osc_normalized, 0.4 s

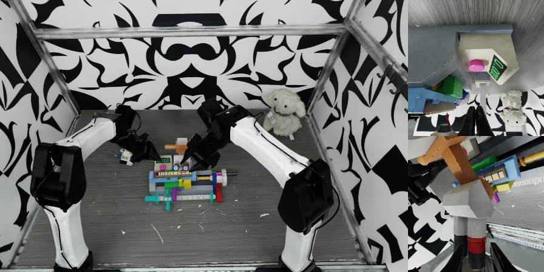R 288 -2 220, -10 61 -79, -45 -73 -51, 31. L 392 124 111, -1 -63 -77, 100 -2 0, 0. Camera -130 -47 861, 64 -1 -77, -1 -100 0

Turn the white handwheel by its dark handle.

[-0.007, -0.023, 0.033, 0.000, 0.003, 0.003, 0.32, 0.000, 0.000, 0.000, 0.000, 0.000, 0.000, 1.00]
